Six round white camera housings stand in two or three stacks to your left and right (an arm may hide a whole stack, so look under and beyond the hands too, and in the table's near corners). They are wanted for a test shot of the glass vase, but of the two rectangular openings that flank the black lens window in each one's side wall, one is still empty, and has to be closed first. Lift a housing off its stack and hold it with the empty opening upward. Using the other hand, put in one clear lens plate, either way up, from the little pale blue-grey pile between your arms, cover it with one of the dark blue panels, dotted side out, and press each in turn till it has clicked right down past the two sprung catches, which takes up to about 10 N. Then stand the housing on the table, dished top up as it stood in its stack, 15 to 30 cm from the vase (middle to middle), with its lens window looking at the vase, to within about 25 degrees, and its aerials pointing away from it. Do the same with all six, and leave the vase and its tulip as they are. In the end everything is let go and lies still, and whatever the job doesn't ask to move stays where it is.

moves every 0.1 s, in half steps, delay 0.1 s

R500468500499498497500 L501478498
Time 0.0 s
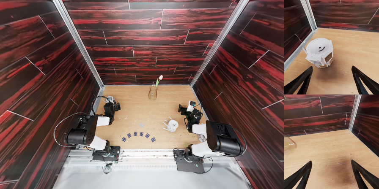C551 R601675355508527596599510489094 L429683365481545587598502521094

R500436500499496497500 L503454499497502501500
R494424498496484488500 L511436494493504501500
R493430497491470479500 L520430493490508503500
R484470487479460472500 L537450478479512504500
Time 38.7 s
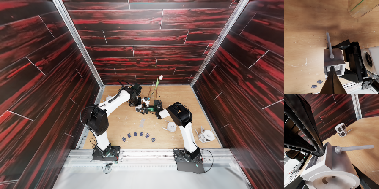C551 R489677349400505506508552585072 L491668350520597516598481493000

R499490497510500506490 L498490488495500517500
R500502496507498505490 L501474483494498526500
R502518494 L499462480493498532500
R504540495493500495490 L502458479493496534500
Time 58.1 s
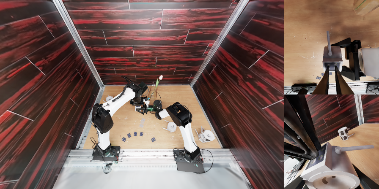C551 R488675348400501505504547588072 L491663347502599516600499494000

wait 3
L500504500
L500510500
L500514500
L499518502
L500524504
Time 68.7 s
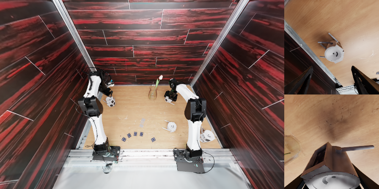C551 R569685378494599515588512454072 L416664377498600507585505448093

R524586430459506490490 L500508500
R523582427458506492490
R523582427458506492490
R522582429460506492490
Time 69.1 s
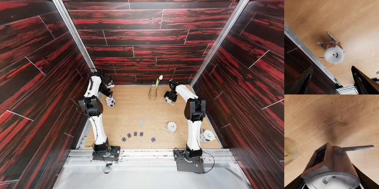C551 R569687378495599515588512453072 L416665377499600506585504448093

R523582427460506492490
R521582427458506492490
R523580427458506492490
R523574427460506492490
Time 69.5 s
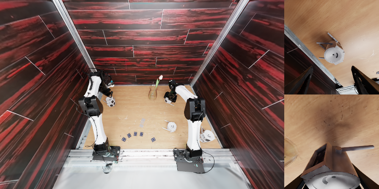C551 R569690378495599515588512453072 L416665377499600507585504448093

R522570425458506492490
R522568425458504492490
R522564425458504492490
R522564425458504492490
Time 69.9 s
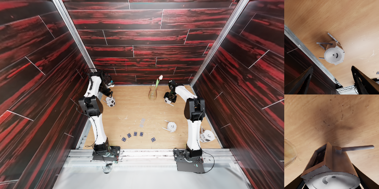C551 R570691378495599514588511453072 L416666377499600506585504447093

R521556428462504493490
R518538436468504493490
R515514452478504495490
R508498469486502498490
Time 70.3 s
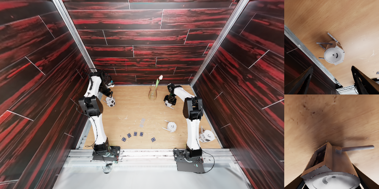C551 R572699372498600502587503451072 L416666377499600506585504447093

R505496478490500498490
R502496486494500500490
R499496493
R498496499
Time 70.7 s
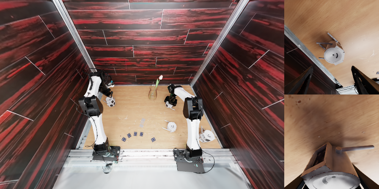C551 R572699369499600497587500450072 L416666377499600506585504447093

R497496501
R498496504
R498496504
R498496504
R498496504
R498496504
R498496504
R498496504
R498496504
R498496504
R498496504
R498496504
R498504504
R498510504
R498510504
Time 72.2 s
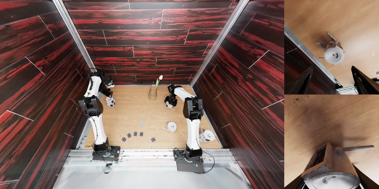C551 R572699369499600497587500450072 L416666377499600506585504447093

R499512502
R498512499500500500523
R499512497497500501523
R500512496497500501521
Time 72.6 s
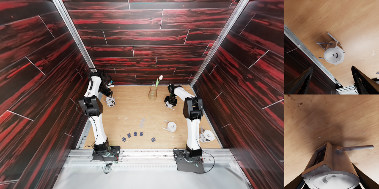C551 R572699370499600499587500450093 L416666377499600506585504447093

R500512496
R498512495
R499512493
R500476494
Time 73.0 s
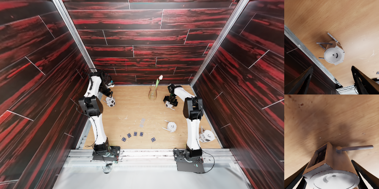C551 R572699370499600499587501450094 L416666377499600506585504447093

R500440494
R480404485498498499500
R462382478500496500500
R440400456500494500500
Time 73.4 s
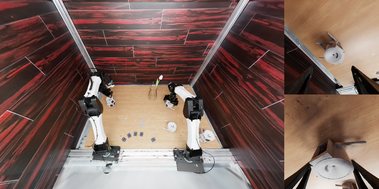C551 R571692370499600498587500450094 L416666377499600506585504448093

R422420447500494500500
R416440442501494498500
R445464456
R451476456498500499460
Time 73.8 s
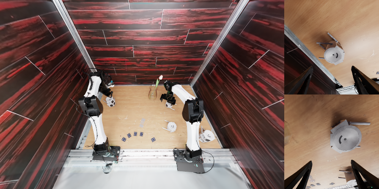C551 R558683363499600498590500456094 L416666377499600507585504448093

R446480457500500500460
R435476452502500501478
R444470468506498500500
R439472471508498501500
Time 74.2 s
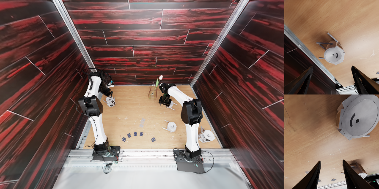C551 R549684356500600495590498457053 L416666377499600506585504448093

R437476468508500501500
R430480460506500500500
R447480472506500500500
R443480470507498503500
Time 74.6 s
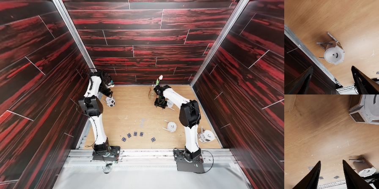C551 R539684350500600495592498460053 L416666377499600506585504448093

R442482468507500503500
R432484461507500503500
R445482471507500503500
R441484469506498502500
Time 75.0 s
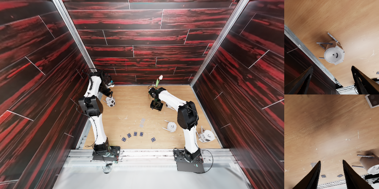C551 R529685344500600496592498462053 L416666377499600506585504448093

R440488467506500500500
R431490463506500500500
R444490473506498500500
R444498473
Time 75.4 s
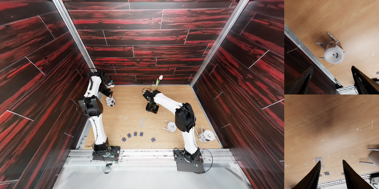C551 R519685338500600497594499465053 L416666377499600506585504448093

R441506476506500500500
R435514474504500500500
R446514480
R452522485
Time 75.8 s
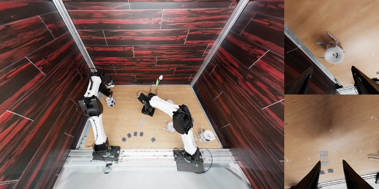C551 R511686333500600497594499466053 L416666377499600506585504448093

R463524489504500500500
R468526493
R470524494
R475526492
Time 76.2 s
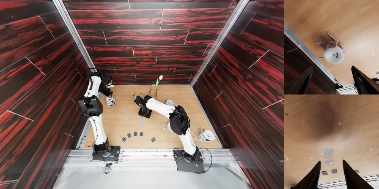C551 R506689331498600499594501466053 L416666377499600506585504448093

R485528494
R493528497
R498528499
R499530497500498496500
